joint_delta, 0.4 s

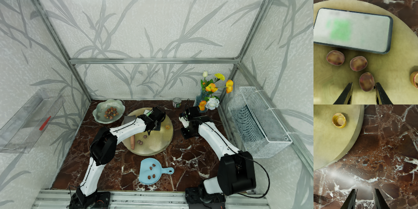R joints 9 83 62 -51 -4 -10, 305 -242 135, 30 12 -95, 35 -94 -1, 31. L joints -45 129 104 -38 -21 -31, 416 -44 83, 55 -7 -83, -17 -98 -3, 35. Camera -112 -62 888, 67 -1 -75, -3 -100 -2

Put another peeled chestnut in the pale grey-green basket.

R500500500500500500499 L500517487539499500499
